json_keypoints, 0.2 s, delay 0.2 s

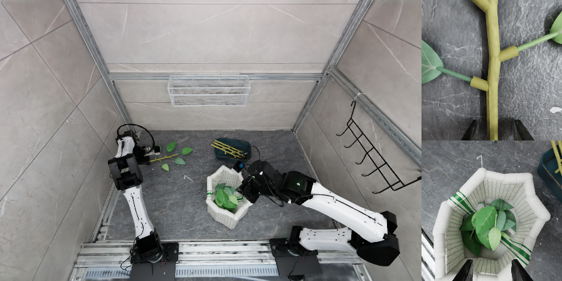R 183 -68 250, 42 43 -80, 73 -69 0, 37. L 482 433 17, 12 -24 -96, -96 -27 -5, 33. Camera -127 77 902, 65 -3 -76, -4 -100 1
{"right": {"points": [132.9, -120.4, 345.6, 162.1, -48.6, 249.6, 203.7, -88.1, 249.9]}, "left": {"points": [468.4, 461.0, 133.2, 456.9, 425.2, 16.2, 508.1, 439.8, 18.8]}}

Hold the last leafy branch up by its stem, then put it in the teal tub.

{"right": {"points": [132.9, -120.4, 345.7, 162.2, -48.7, 249.6, 204.0, -88.4, 250.0]}, "left": {"points": [469.0, 461.3, 133.2, 474.0, 430.3, 16.9, 493.2, 435.6, 18.1]}}
